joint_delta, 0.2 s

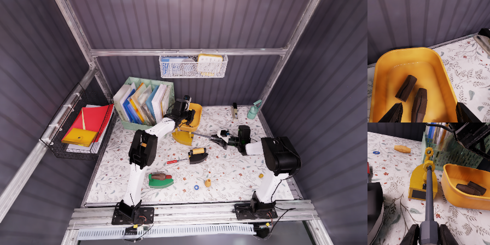R joints 3 107 42 34 -62 -43, 384 -140 101, 37 90 -24, 91 -31 25, 21. L joints -27 130 106 -6 3 -5, 570 -4 151, 73 -45 -52, -46 -88 12, 60. Camera -118 57 883, 63 -2 -78, -4 -100 0

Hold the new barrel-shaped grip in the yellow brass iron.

R500500500500500500488 L468323258678504559501
